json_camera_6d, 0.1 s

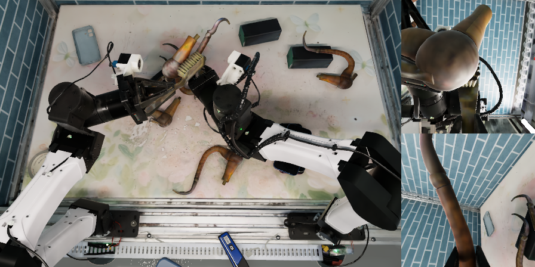R -17 -167 703, -45 -81 38, 32 26 91, 17. L -65 -89 594, 96 -28 2, -10 -40 -91, 14. Camera 843, -1 -34 -94
{"right": {"position": [-0.017, -0.167, 0.703], "rotation": [0.836, -0.531, -0.138, 0.316, 0.260, 0.913], "gripper": 0.017}, "left": {"position": [-0.065, -0.089, 0.594], "rotation": [-0.261, -0.874, 0.411, -0.098, -0.399, -0.912], "gripper": 0.014}}

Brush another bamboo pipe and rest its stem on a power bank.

{"right": {"position": [0.016, -0.196, 0.705], "rotation": [0.884, -0.447, -0.141, 0.287, 0.280, 0.916], "gripper": 0.000}, "left": {"position": [-0.065, -0.089, 0.595], "rotation": [-0.264, -0.871, 0.414, -0.097, -0.403, -0.910], "gripper": 0.000}}
